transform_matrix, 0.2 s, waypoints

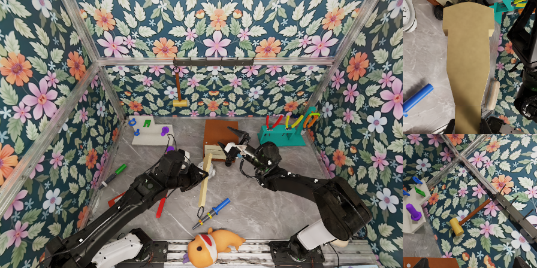R 366 -28 283, 61 78 16, 42 -48 77, 71. L 219 61 228, 39 -73 -57, 10 -58 81, 20. Camera -119 66 889, 64 1 -77, 0 -100 -1
right matrix: -0.675 0.422 0.605 0.366 0.396 -0.485 0.780 -0.028 0.622 0.766 0.160 0.283; gripper: 0.071
left matrix: 0.914 0.103 0.392 0.219 0.376 -0.576 -0.726 0.061 0.151 0.811 -0.565 0.228; gripper: 0.020

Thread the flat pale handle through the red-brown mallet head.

right matrix: -0.792 0.302 0.531 0.320 0.422 -0.359 0.833 -0.012 0.442 0.883 0.157 0.276; gripper: 0.072
left matrix: 0.938 0.094 0.335 0.201 0.346 -0.339 -0.875 0.081 0.031 0.936 -0.351 0.275; gripper: 0.000
